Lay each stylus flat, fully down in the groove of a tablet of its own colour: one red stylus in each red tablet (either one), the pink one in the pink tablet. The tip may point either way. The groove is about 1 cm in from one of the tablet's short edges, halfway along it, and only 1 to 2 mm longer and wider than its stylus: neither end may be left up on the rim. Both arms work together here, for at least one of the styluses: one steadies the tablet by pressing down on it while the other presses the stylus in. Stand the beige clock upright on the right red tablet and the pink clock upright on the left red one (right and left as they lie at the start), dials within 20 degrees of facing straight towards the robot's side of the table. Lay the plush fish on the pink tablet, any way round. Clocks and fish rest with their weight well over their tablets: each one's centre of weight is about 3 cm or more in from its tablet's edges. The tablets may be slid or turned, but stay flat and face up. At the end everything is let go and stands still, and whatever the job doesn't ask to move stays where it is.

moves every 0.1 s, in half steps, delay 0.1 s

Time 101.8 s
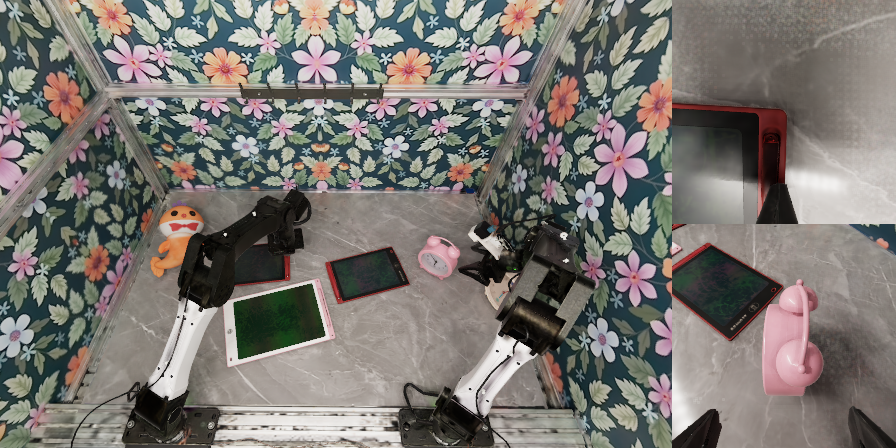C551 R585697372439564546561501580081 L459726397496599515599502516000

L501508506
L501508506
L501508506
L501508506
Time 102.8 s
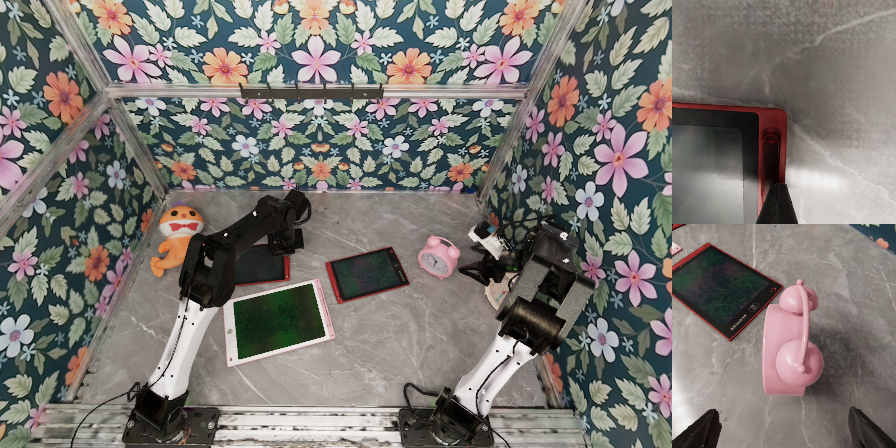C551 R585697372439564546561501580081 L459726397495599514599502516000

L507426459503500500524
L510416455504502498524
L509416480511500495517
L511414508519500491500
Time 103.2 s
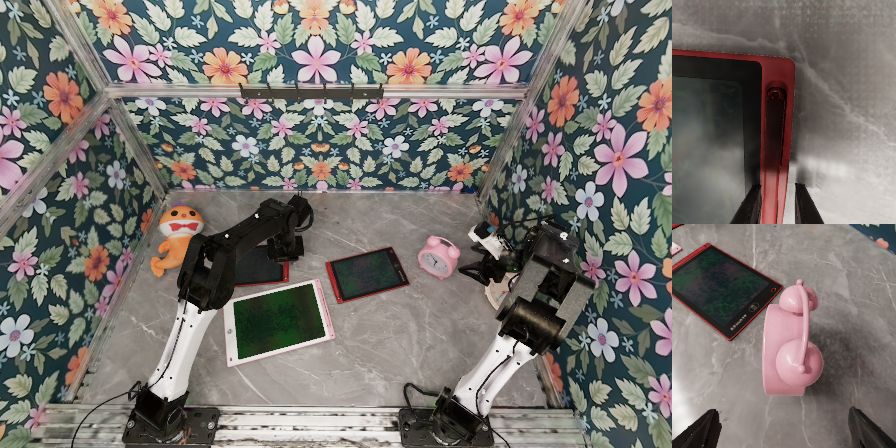C551 R585697372439564546561501580081 L459726388492599506599507515022

L510416524522498489500
L512416528524498490500
L512416528524498490500
L512416531525500488500
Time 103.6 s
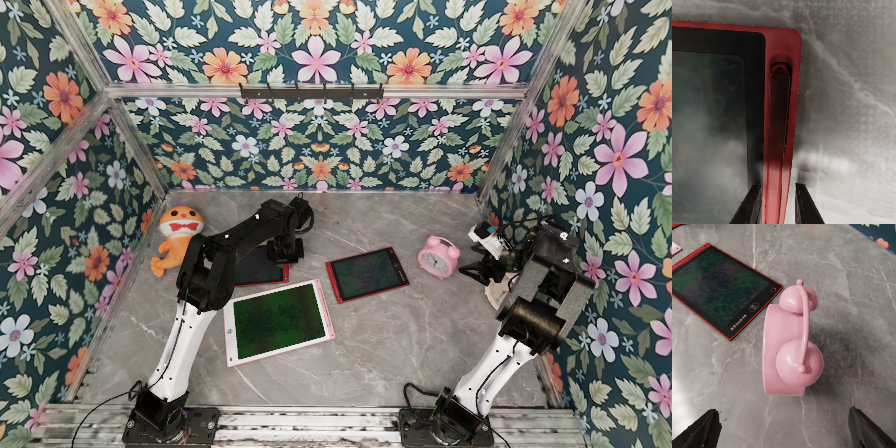C551 R585697372439564546561501580081 L459725386491600505599508515022

L511420530524500490500
L509436526520500492500
L506460519513500495500
L501484513508500499500
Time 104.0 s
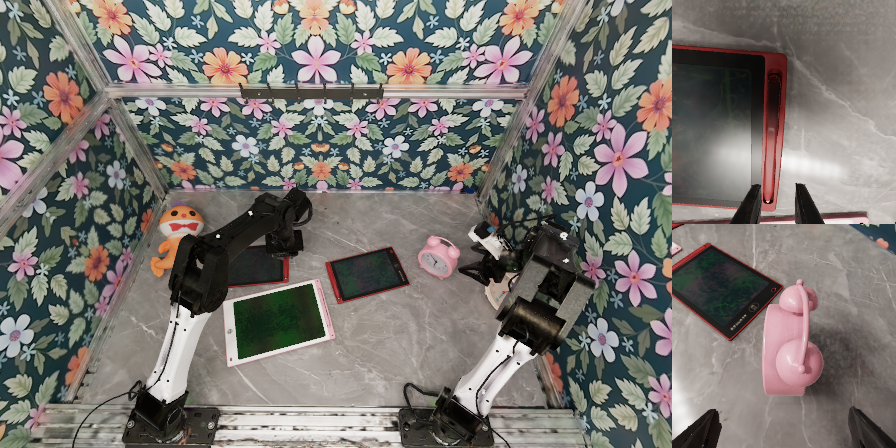C551 R585697372439564546561501580081 L460716389496599513599502516022

L500498507
L501498506
hold
hold
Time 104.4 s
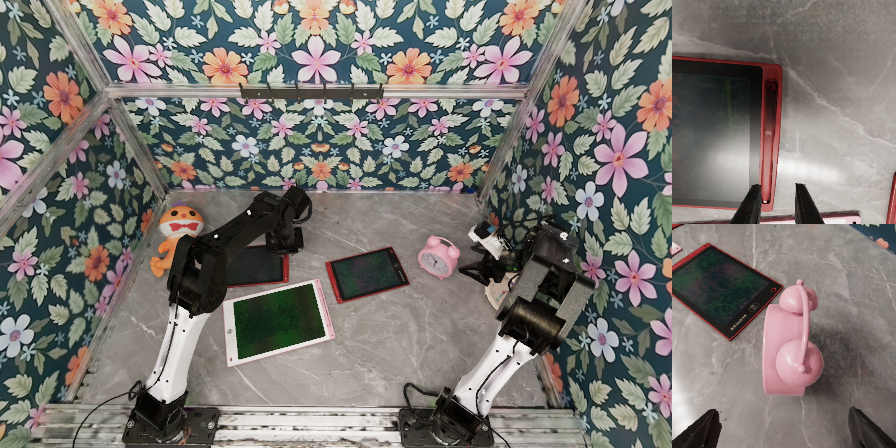C551 R585697372439564546561501580081 L460716390496599515599502516022

hold
hold
R488520511500504500500
R473540520498506499500
R463552528497506500500
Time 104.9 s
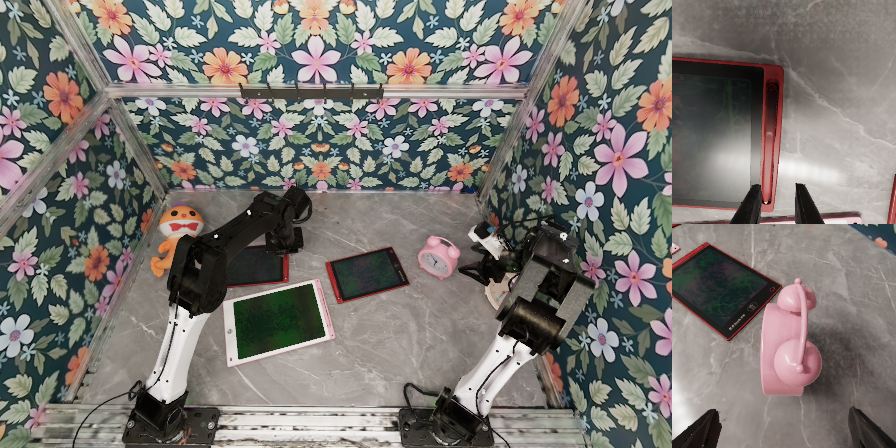C551 R584698372439564546562502579081 L460716390496599515599502516022

R460546536
R470534540505504496500
R485524528503504495500
R488524524
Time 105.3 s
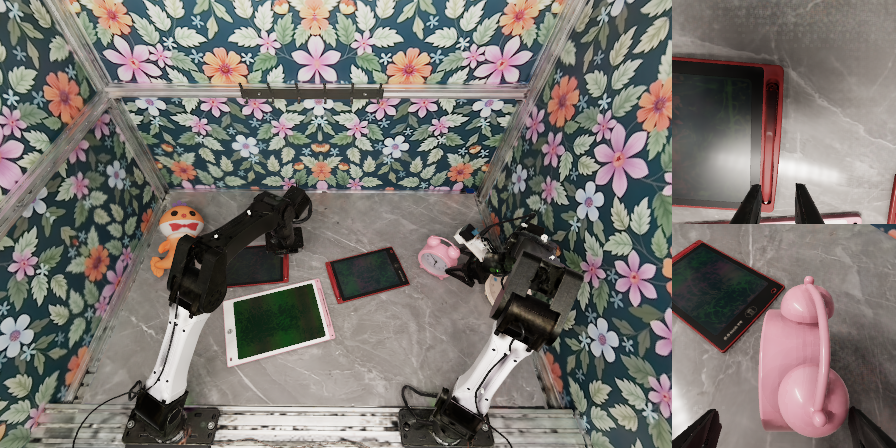C551 R578705376439564546562503578081 L460716390496599515599502516022

R489522522
R485526518
R482528515
R484528513
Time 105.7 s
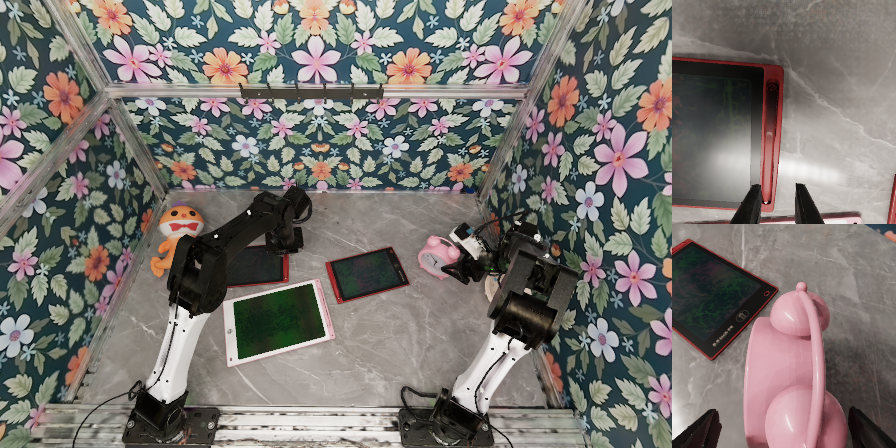C551 R576706379440564547563501578081 L460716390496599515599502516022

R488524511
R486524510
R486524510
R487522508
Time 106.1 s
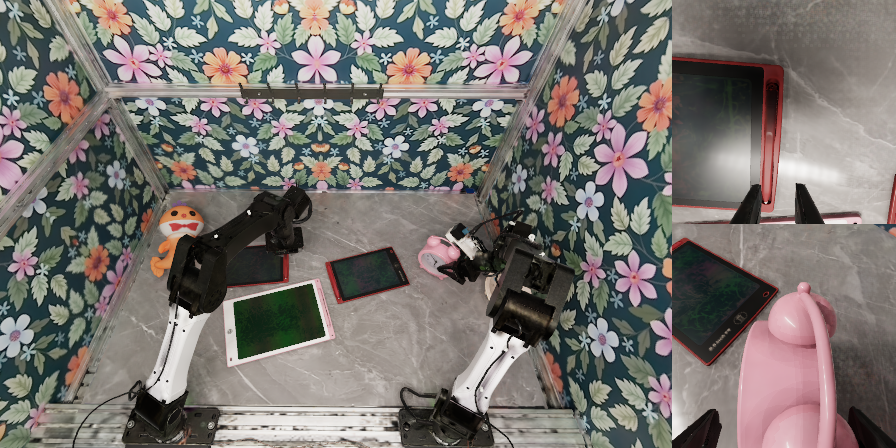C551 R575708380440565547563502578081 L460716390496599515599502516022

R491518506
R494514505
R494514501
R494514501
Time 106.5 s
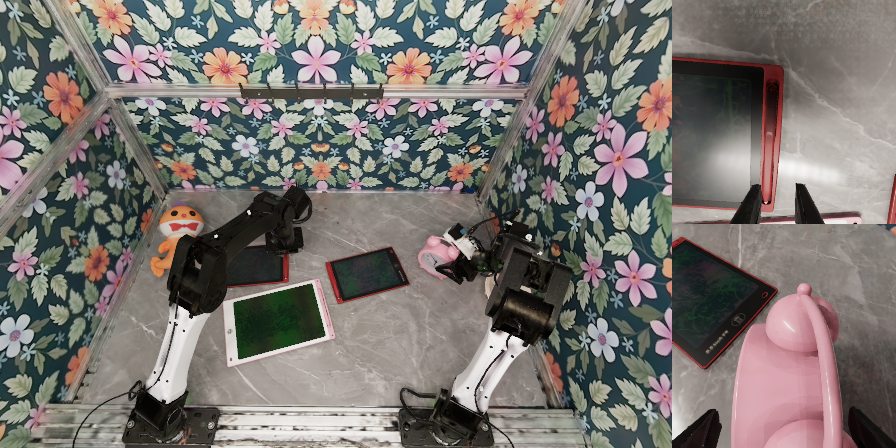C551 R574709381440565547563502577081 L460716390496599515599502516022

R494514501
R494512501
R497506500
hold
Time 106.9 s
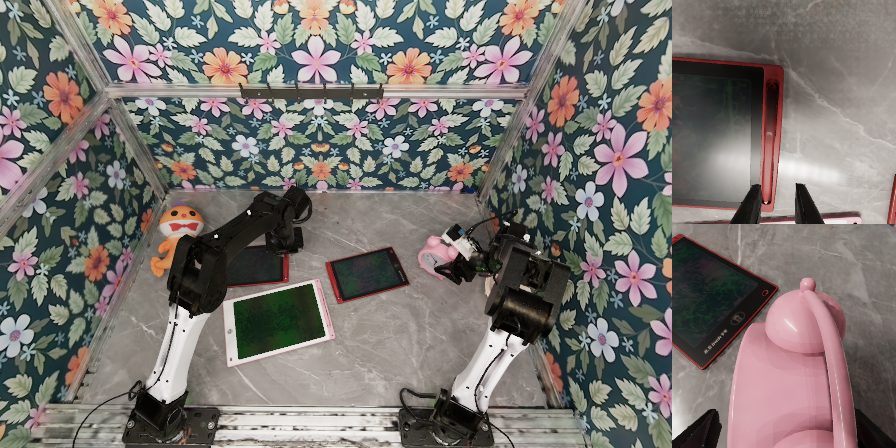C551 R573711381440565547563502578081 L460716390496599515599502516022

hold
hold
R498500499500500500493
R500500500500500500493
R500500500500500500486
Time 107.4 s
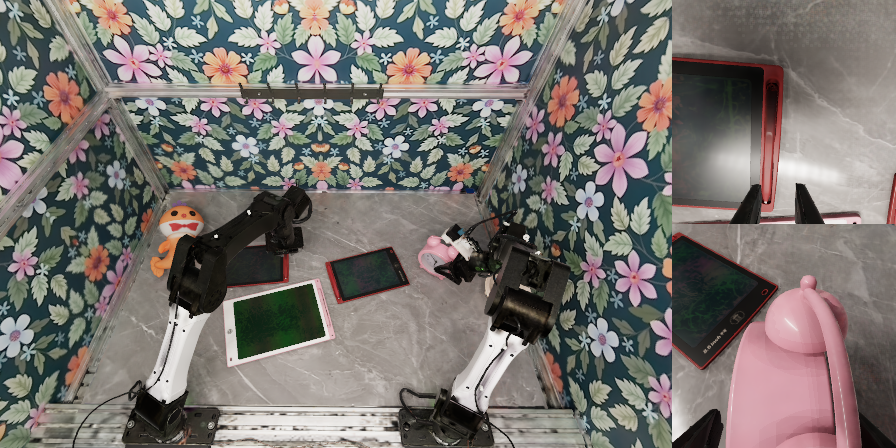C551 R573711381441565547563502577077 L460715390496599515599502516022

R500498500502500501486
R500498500502500501486
R500498500502500501486
R500498500500500500486
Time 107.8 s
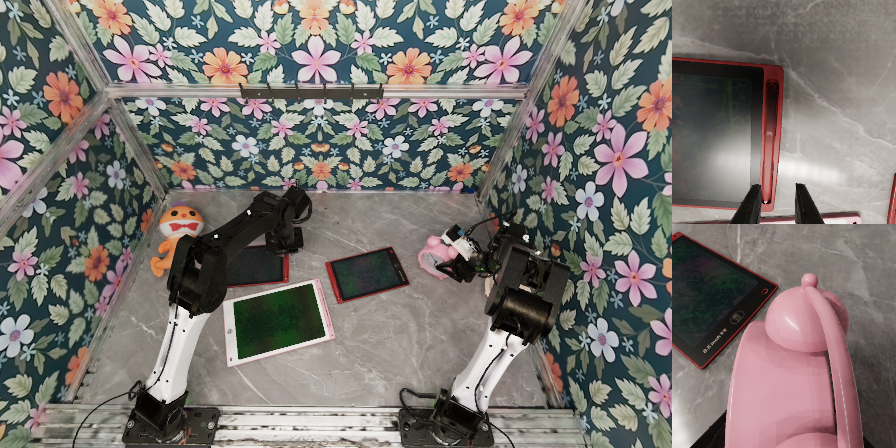C551 R573711381441565547563502577056 L460715390496599515599502516022

R498498499499500502486
R498498499499500502486
R498498499499500502493
R500498500502500501493
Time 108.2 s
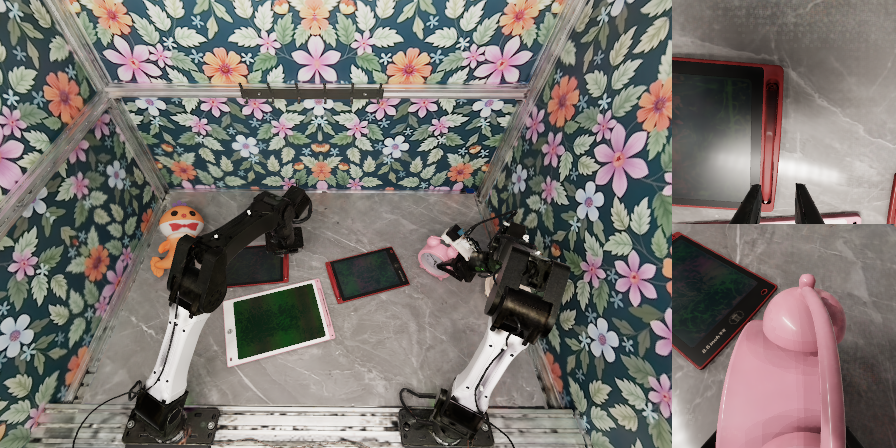C551 R573711381441565547563502577050 L460715390496599515599502516022

R500498500502500501493
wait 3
R500492500 L485496497501502498505
R500486500 L471490496503504500505
R500468500 L436474489508510499516
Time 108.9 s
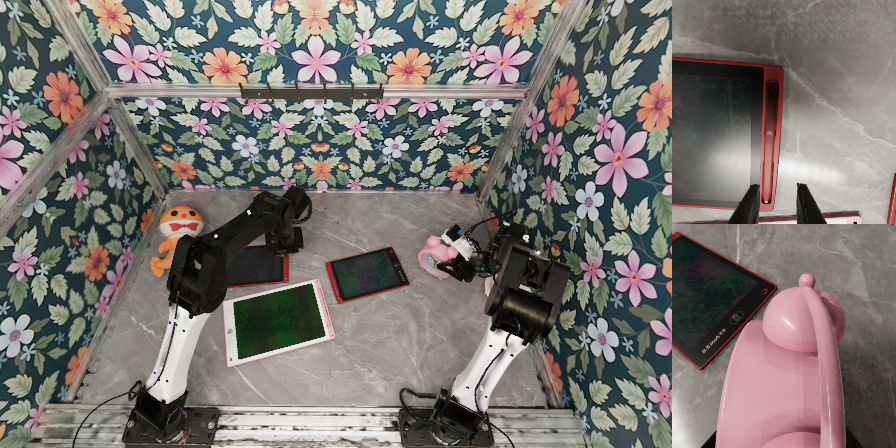C551 R573711381441565547563502577050 L460715390496599515599502515025

R499448502 L403460492513514495513
R463432503500494500490 L373452496519518494521
R430416509504490498490 L367450504525522493515
R386408515506484495490 L371462502525526493522
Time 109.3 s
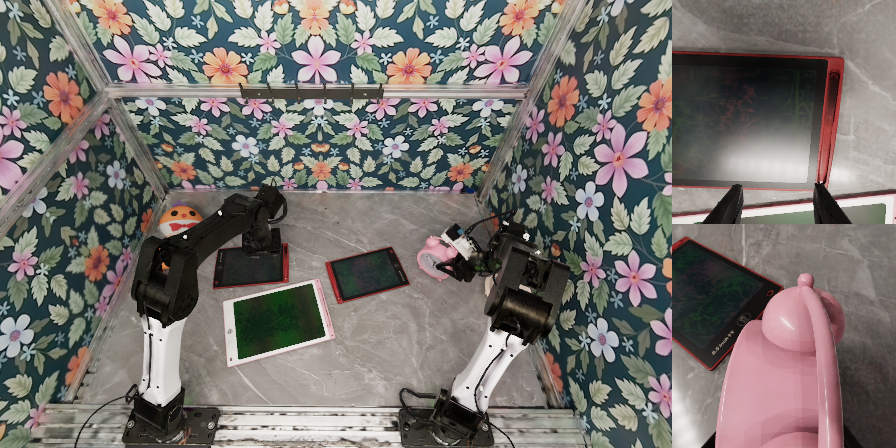C551 R571709380439566544562506578049 L443709386497598519599501511049

R361408517507482493490 L376474498523530495514
R353424514505482493490 L376484498523532495519
R356442513502484494490 L376488498525534496512
R359456513502486494490 L375490500527536497514
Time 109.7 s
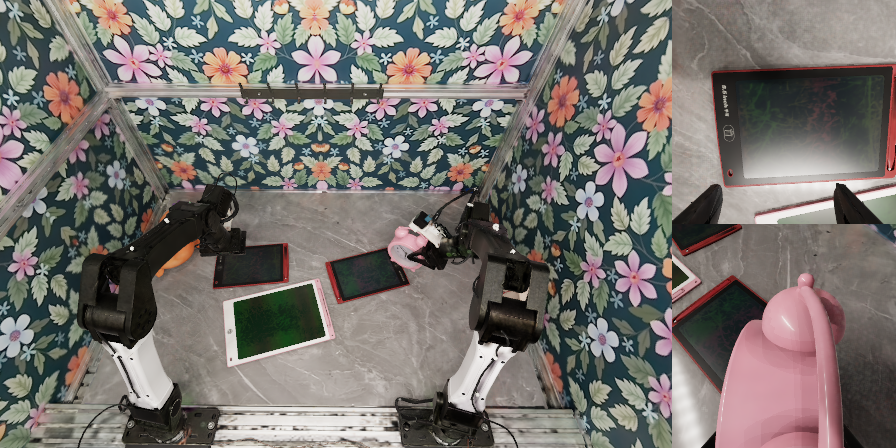C551 R547699381434567535551505586049 L419703383501596529600498503075

R360458521505488493490 L375492500527536497508
R360452528512488494490 L378498499528536498510
R359444537515488496490 L379502498528538498506
R355448542517488497490 L385510497527538500500
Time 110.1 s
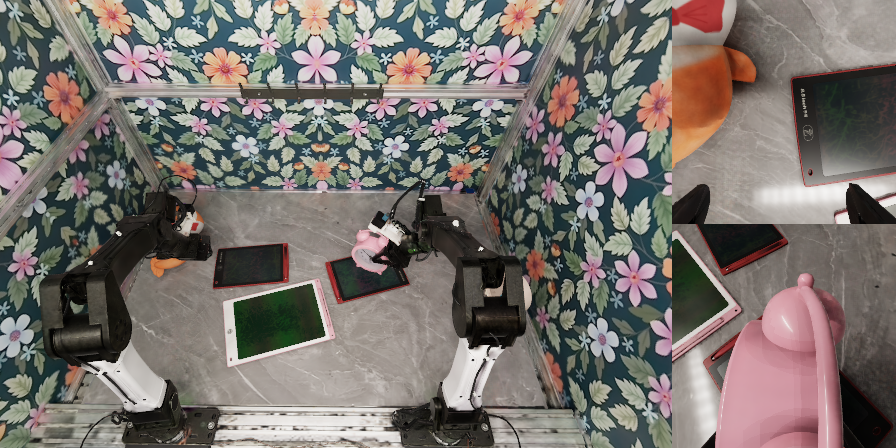C551 R521698379432570523539509591049 L395701381504592538600498494089

R354460544513488499490 L388514499528538498500
R351480541510488500490 L420514502526534498500
R350490539510488500490 L449518506521530498500
R350490539512488501490 L488522511514526498500
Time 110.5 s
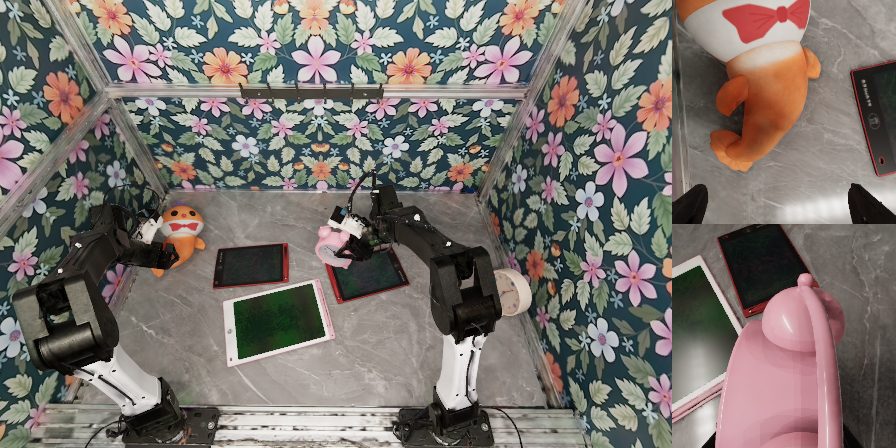C551 R493696381430570514527508596049 L373701378507587549599501484090

R346484541515488503490 L507526510508520496500
R344484541515486506490 L514530508503514492500
R343488538514486508490 L511530505500510493500
R345500532513486506490 L509532504500506493500
